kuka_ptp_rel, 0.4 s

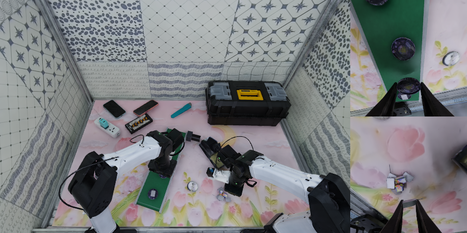R joints 34 82 46 -54 1 -32, 181 -180 51, 0 0 -100, 91 -41 0, 22. L joints -41 99 71 -62 -2 -19, 237 105 85, 0 0 -100, -37 -93 0, 43. Camera -111 59 887, 64 0 -77, 0 -100 0

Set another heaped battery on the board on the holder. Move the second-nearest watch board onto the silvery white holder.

R: PTP_REL {A1 -0.97, A2 -4.26, A3 -2.19, A4 -1.86, A5 -0.38, A6 8.73}
R: GRIP(17.5)
L: PTP_REL {A1 -7.67, A2 7.10, A3 6.64, A4 0.11, A5 0.07, A6 -7.94}
L: GRIP(32.1)
